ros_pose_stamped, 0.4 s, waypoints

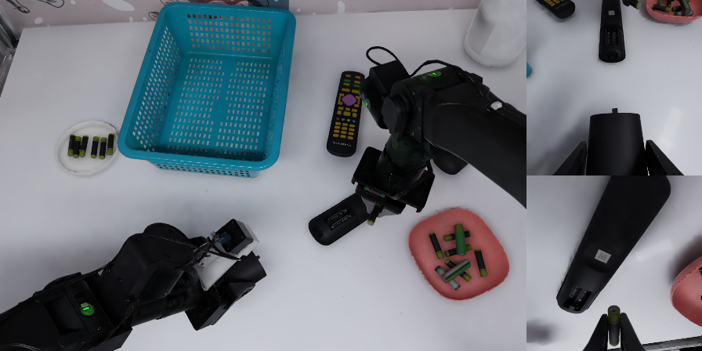R 306 -160 69, -12 10 -99, -43 -90 -4, 9. L 199 52 78, 41 -62 -67, -83 -56 1, 50. Camera 10 -15 724, 47 4 -88, 3 -100 -3
right_pose: {position: {x: 0.3062, y: -0.1596, z: 0.0689}, orientation: {x: -0.973, y: 0.218, z: 0.069, w: 0.038}}
right_gripper: {position: 0.0093}
left_pose: {position: {x: 0.1987, y: 0.0521, z: 0.0776}, orientation: {x: 0.809, y: -0.427, z: 0.355, w: 0.193}}
left_gripper: {position: 0.0499}

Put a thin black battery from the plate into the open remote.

right_pose: {position: {x: 0.3166, y: -0.1083, z: 0.0657}, orientation: {x: -0.876, y: 0.461, z: 0.126, w: 0.060}}
right_gripper: {position: 0.0000}
left_pose: {position: {x: 0.1985, y: 0.0523, z: 0.0774}, orientation: {x: 0.810, y: -0.427, z: 0.354, w: 0.193}}
left_gripper: {position: 0.0476}
